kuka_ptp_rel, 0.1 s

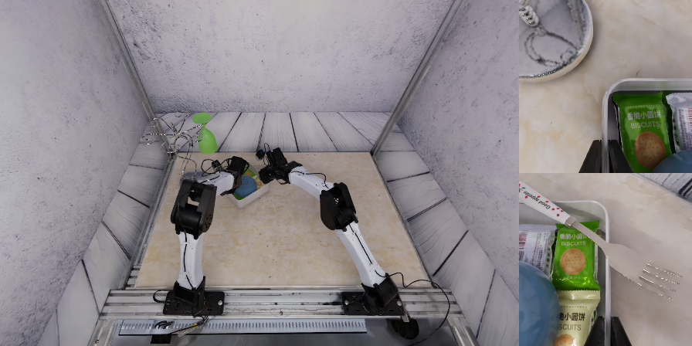R joints 34 150 130 -28 -6 -3, 547 69 62, 51 44 -74, 62 -78 -4, 4. L joints -16 120 82 -27 -29 -49, 481 252 59, 50 37 -78, 62 -78 3, 4. Camera -145 83 882, 65 0 -76, 0 -100 0

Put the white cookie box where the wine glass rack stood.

R: PTP_REL {A1 0.12, A2 0.16, A3 2.08, A4 -2.10, A5 0.08, A6 -0.03}
R: GRIP(0.0)
L: PTP_REL {A1 0.00, A2 -0.16, A3 0.76, A4 -1.45, A5 0.20, A6 -0.02}
L: GRIP(0.0)
